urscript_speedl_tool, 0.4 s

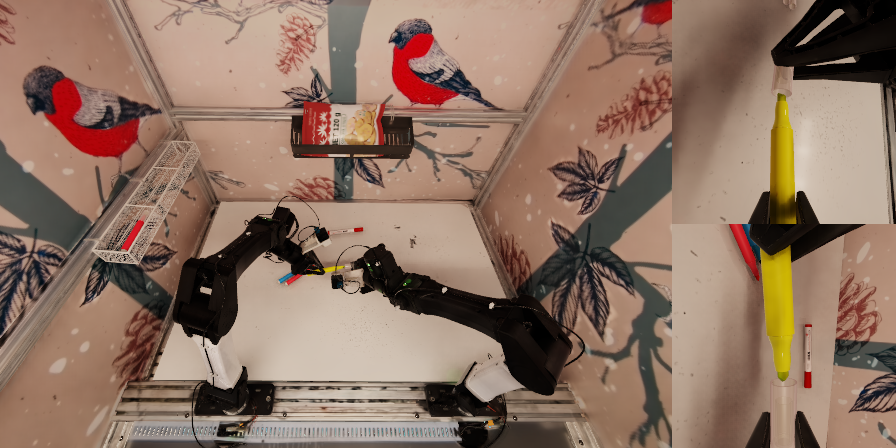R 64 730 432, -43 61 67, -9 -76 64, 15. L -42 729 420, 74 66 -12, 20 -39 -90, 14. Camera 874, 1 77 64, 100 -1 0

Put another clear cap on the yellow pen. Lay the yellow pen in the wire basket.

speedl(in_tool([0.023, -0.007, -0.004, 0.02, 0.04, -0.07]), a=5) # right
rq_move(255) # right
speedl(in_tool([0.006, 0.011, 0.012, -0.04, -0.02, 0.03]), a=5) # left
rq_move(255) # left
